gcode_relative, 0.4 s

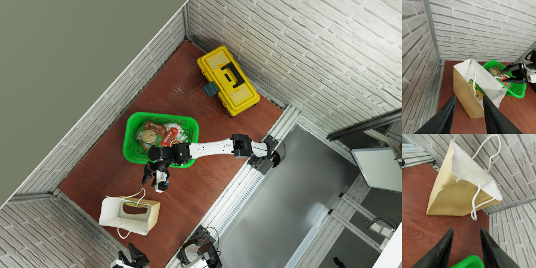R 349 178 242, 1 92 -40, 72 27 64, 45. L 235 417 348, 90 -26 -36, -20 -96 19, 46. Camera 171 26 1443, 11 -14 -98, -78 -62 0

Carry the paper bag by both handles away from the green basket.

T1 G91 G1 X-0.4 Y0.6 Z-1.0 A-0.2 B0.1 C0.0 S45.6
T2 G91 G1 X-0.4 Y0.0 Z-0.5 A0.0 B-0.1 C-0.1 S46.4
